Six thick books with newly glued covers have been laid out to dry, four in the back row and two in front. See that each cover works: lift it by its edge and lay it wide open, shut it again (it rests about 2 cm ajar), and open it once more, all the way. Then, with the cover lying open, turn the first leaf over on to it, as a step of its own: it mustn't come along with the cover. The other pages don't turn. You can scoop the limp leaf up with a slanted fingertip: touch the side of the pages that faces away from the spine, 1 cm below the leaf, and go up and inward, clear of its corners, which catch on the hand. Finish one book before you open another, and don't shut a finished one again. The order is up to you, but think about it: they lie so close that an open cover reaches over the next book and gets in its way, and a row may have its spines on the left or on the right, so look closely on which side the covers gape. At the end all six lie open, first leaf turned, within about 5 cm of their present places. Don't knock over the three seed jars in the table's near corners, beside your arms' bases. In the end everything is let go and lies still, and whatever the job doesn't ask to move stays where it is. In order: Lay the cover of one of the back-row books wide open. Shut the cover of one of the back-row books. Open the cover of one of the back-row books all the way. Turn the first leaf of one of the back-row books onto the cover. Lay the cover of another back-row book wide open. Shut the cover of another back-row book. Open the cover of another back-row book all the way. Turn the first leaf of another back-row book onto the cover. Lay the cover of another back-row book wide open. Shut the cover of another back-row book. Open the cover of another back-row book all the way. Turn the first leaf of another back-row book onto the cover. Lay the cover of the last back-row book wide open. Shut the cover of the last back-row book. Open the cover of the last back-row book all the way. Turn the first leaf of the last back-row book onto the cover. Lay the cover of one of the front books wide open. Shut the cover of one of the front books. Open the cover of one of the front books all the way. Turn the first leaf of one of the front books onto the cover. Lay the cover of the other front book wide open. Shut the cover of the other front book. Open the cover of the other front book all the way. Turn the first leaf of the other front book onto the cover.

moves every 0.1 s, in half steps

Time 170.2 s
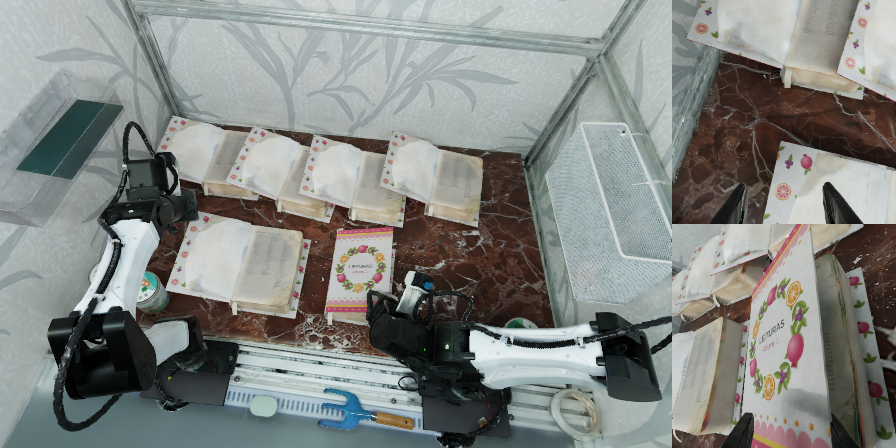C558 R527703329471554579578561487044 L414686381493577564599500511045

R507530501497502526500
R503522501499502521500
R499516503500500518500
R498514501500500513500
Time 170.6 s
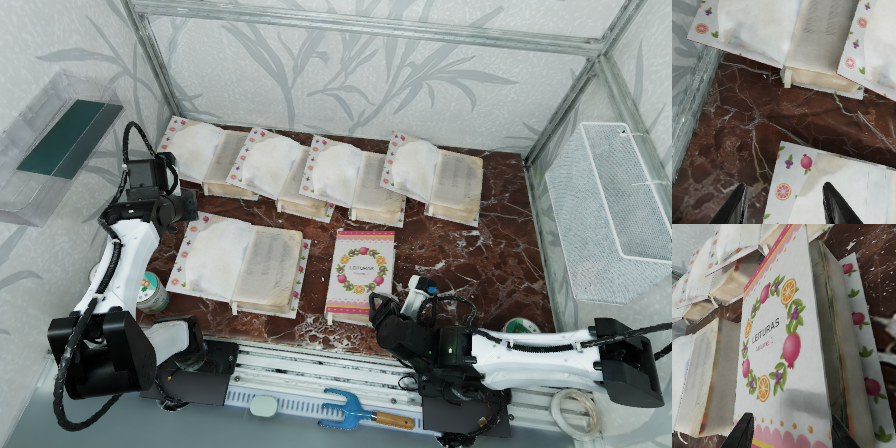C558 R528707329468552579573567485044 L414686381493577564599500511045

R503514501501500511500
R506514499502500508500
R512516497
R512512497
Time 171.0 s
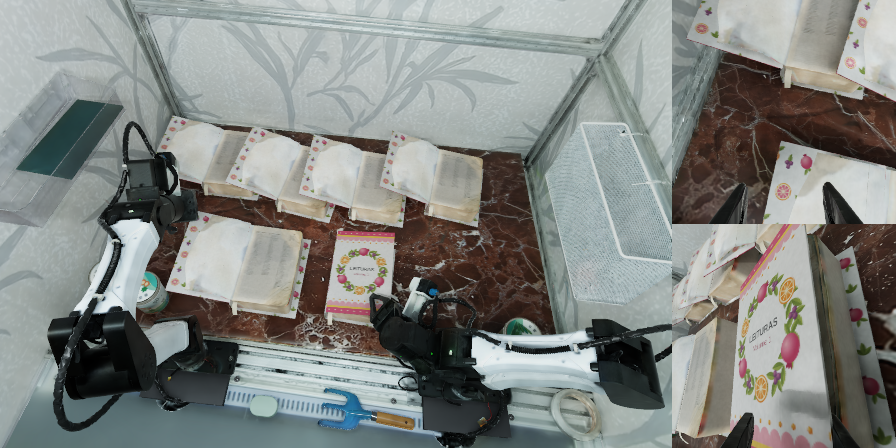C558 R528709329466551579571569485044 L414686381493577564599500511045

R510508498
R508506498
R508506498
R506506499
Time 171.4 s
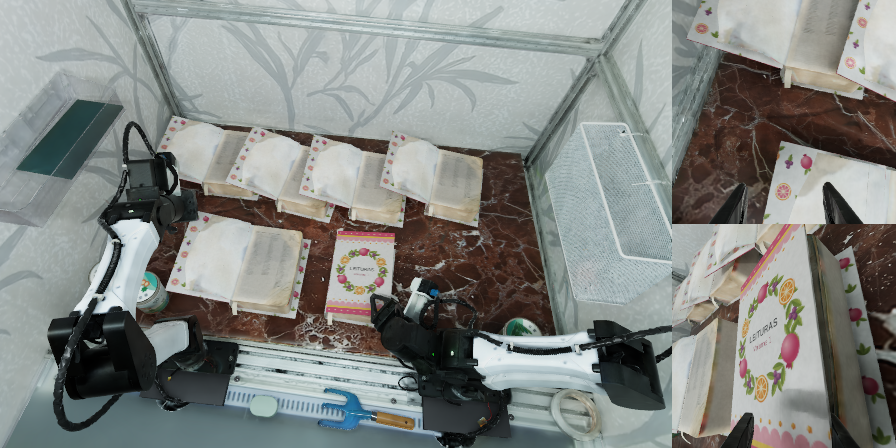C558 R528709329466551579570570485044 L414686381493577564599500511045

R508506498
R506506499
R504504500
hold
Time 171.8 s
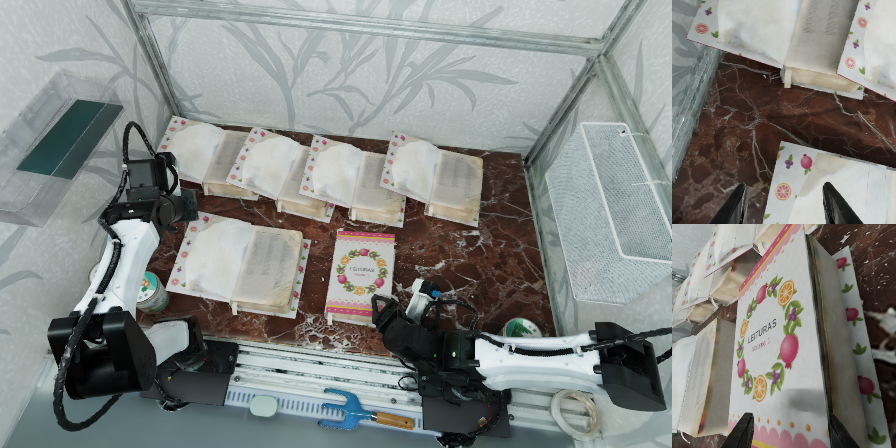C558 R529710329466551579570570486044 L414686381493577564599500511045

hold
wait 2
R503482501
R503464501
R490446498502498486500
